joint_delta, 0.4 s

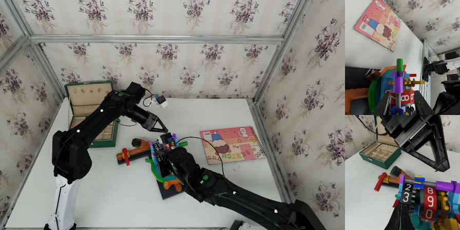R joints 50 70 42 0 12 14, 269 -28 194, 72 54 -44, 55 -83 -12, 0. L joints -27 129 124 -65 57 15, 377 -39 201, -21 -83 -51, -70 -24 67, 33. Camera -113 -62 867, 65 -1 -76, 0 -100 2

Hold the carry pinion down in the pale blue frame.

L504507482483508517499
